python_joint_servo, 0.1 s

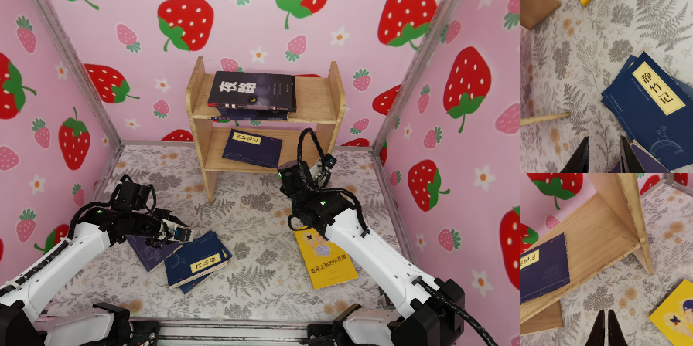R joints 35 75 69 -38 33 59, 345 -182 267, 81 -11 -58, -42 -81 -42, 6. L joints -14 68 48 -42 30 88, 244 158 155, 27 -59 -76, -87 18 -46, 28. Camera -120 -62 872, 64 0 -77, 1 -100 1
right.servo_j([0.605, 1.301, 1.205, -0.670, 0.574, 1.030])
right.gripper.move(0.006)
left.servo_j([-0.238, 1.181, 0.840, -0.737, 0.523, 1.533])
left.gripper.move(0.028)

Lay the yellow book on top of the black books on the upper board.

right.servo_j([0.344, 1.289, 1.099, -0.811, 0.306, 0.648])
right.gripper.move(0.005)
left.servo_j([-0.405, 1.345, 0.918, -0.522, 0.424, 1.545])
left.gripper.move(0.029)
